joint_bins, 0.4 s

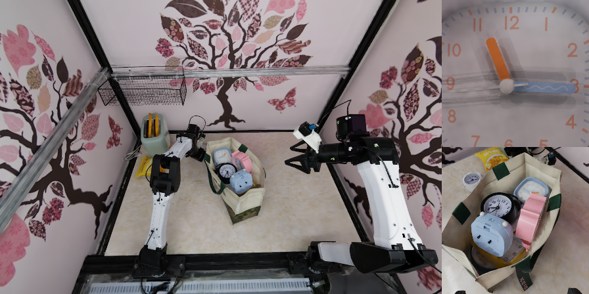R joints -1 76 98 -79 -47 -44, 267 -187 379, 38 73 -57, 86 -51 -7, 70. L joints -11 144 120 -48 -2 16, 549 197 20, 32 -3 -95, -44 -89 -13, 80. Camera -116 60 891, 64 -1 -77, -2 -100 -1

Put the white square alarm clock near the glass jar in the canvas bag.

128 128 128 128 128 128 196 128 128 128 128 128 128 228
